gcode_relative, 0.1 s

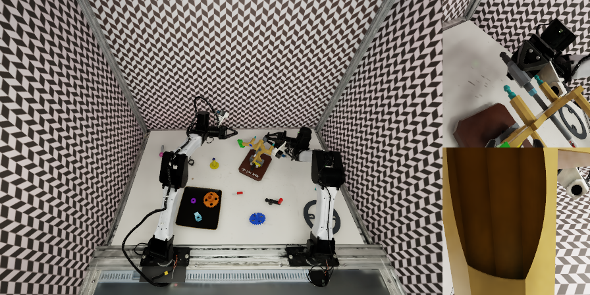R 535 -181 145, 29 96 -1, 2 0 100, 22. L 539 -2 187, 7 -99 -15, -77 -15 62, 24. Camera -120 56 881, 63 1 -78, 0 -100 -2

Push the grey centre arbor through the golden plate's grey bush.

T1 G91 G1 X-5.5 Y2.8 Z-1.3 A0.0 B0.2 C0.0 S0.0
T2 G91 G1 X0.0 Y0.0 Z0.0 A0.0 B0.0 C0.0 S25.1
